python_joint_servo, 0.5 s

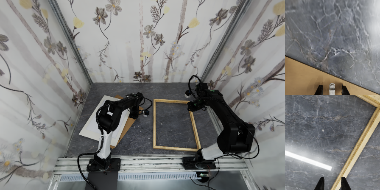R joints -1 87 75 -63 -5 -20, 321 -291 166, 25 9 -96, 34 -94 0, 18. L joints -28 119 84 -54 1 65, 341 120 21, 0 0 -100, -100 9 0, 23. Camera -137 74 880, 64 -2 -77, -2 -100 1
right.servo_j([-0.017, 1.520, 1.307, -1.101, -0.093, -0.356])
right.gripper.move(0.018)
left.servo_j([-0.493, 2.079, 1.458, -0.946, 0.018, 1.141])
left.gripper.move(0.023)

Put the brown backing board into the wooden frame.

right.gripper.move(0.017)
left.servo_j([-0.491, 2.098, 1.452, -0.932, 0.015, 1.143])
